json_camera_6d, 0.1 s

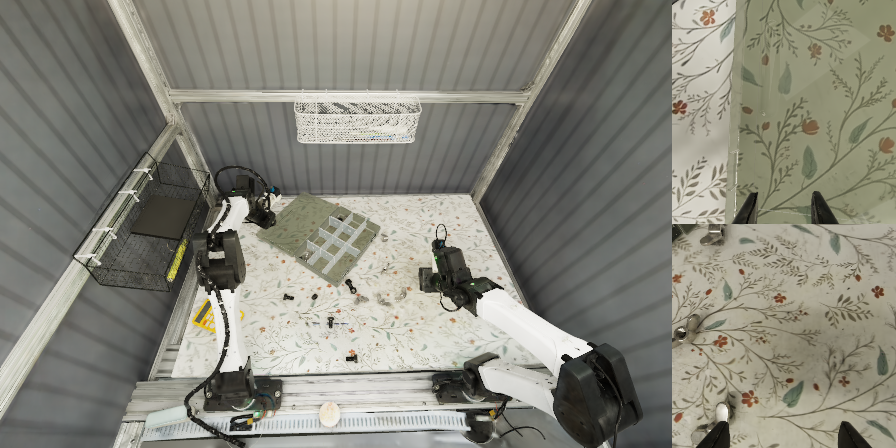R 295 160 859, -2 0 100, 100 -3 2, 58. L -249 -10 1039, 25 25 94, 84 43 -33, 29. Camera 880, 0 -63 -77
{"right": {"position": [0.295, 0.160, 0.859], "rotation": [-0.029, -1.000, -0.001, 0.999, -0.029, 0.025], "gripper": 0.058}, "left": {"position": [-0.249, -0.010, 1.039], "rotation": [0.481, -0.871, 0.102, 0.841, 0.426, -0.333], "gripper": 0.029}}

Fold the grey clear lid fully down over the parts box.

{"right": {"position": [0.295, 0.160, 0.859], "rotation": [-0.030, -1.000, 0.000, 0.999, -0.030, 0.025], "gripper": 0.058}, "left": {"position": [-0.262, -0.045, 1.058], "rotation": [0.466, -0.883, -0.048, 0.813, 0.449, -0.370], "gripper": 0.028}}
